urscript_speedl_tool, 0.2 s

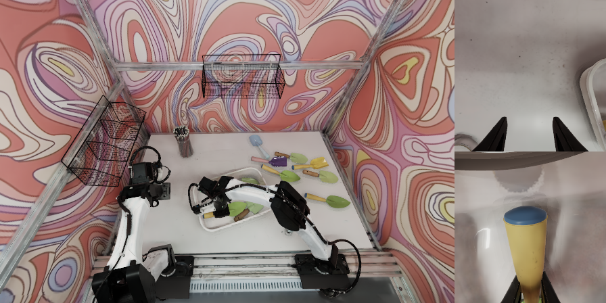R -49 868 333, -13 99 -4, -23 1 97, 21. L -281 729 376, -2 88 48, 100 0 5, 50. Camera 892, -1 78 63, 100 1 0

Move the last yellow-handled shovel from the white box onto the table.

speedl(in_tool([0.002, -0.001, -0.040, 0.00, 0.02, 0.00]), a=5) # right
rq_move(255) # right
speedl(in_tool([0.000, 0.000, 0.000, 0.00, 0.00, 0.00]), a=5) # left
rq_move(118) # left
